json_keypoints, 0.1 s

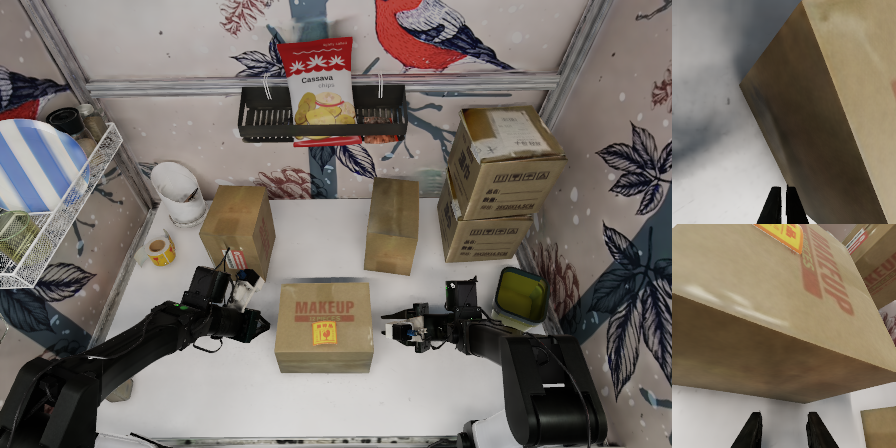R 274 -165 89, 30 85 -43, 85 -3 53, 27. L 282 118 94, 26 -59 -77, -44 -78 45, 0. Camera -116 -43 909, 65 -2 -76, -4 -100 -1
{"right": {"points": [238.2, -267.5, 140.1, 254.3, -164.5, 76.3, 294.0, -166.0, 100.9]}, "left": {"points": [250.7, 188.1, 186.3, 277.5, 109.8, 98.9, 286.3, 125.3, 89.9]}}

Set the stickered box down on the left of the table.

{"right": {"points": [238.2, -267.4, 140.2, 254.1, -164.4, 76.3, 294.0, -165.9, 101.1]}, "left": {"points": [250.6, 188.1, 186.4, 277.3, 109.5, 99.1, 286.2, 125.1, 90.1]}}
